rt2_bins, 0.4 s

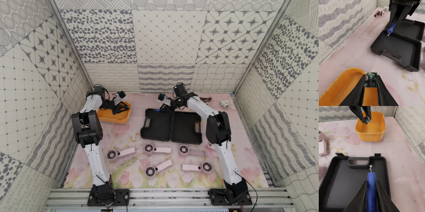R 487 37 108, 9 77 -63, 99 -12 -1, 18. L 492 271 126, 29 -76 -59, -93 -37 2, 26. Camera -120 62 886, 64 -1 -77, -1 -100 1

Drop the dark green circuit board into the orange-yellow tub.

0 131 129 99 127 129 127 243 149 151 113 135 129 142 221
